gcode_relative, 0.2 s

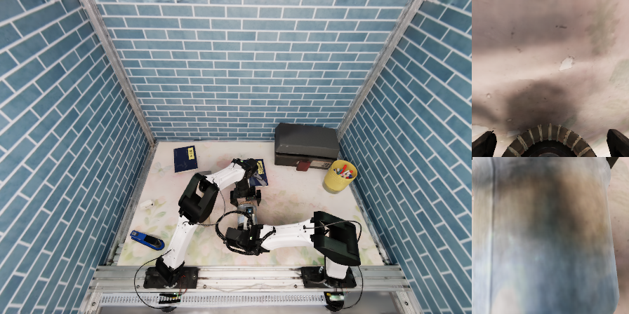R 179 0 31, 58 0 -81, 0 -100 1, 52. L 299 -3 34, -25 -23 -94, -1 -97 24, 94. Camera -119 65 897, 64 -1 -77, -1 -100 1

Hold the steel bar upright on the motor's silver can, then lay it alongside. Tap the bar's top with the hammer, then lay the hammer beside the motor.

T1 G91 G1 X-6.3 Y1.9 Z11.3 A1.0 B0.0 C-0.1 S51.9
T2 G91 G1 X2.3 Y1.6 Z10.3 A0.0 B0.0 C0.0 S94.4
